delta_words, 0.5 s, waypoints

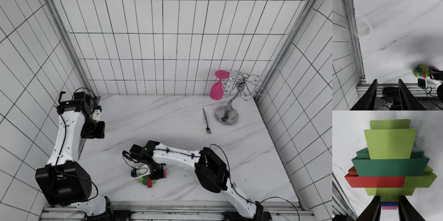R -43 866 314, 9 100 0, -18 1 98, 31. L -312 679 419, 1 99 15, 100 -1 0, 41. Camera 893, 0 76 64, 100 0 0

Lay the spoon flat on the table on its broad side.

R left 1 up 1 away 1 open 18 L tipaway 0 close 1
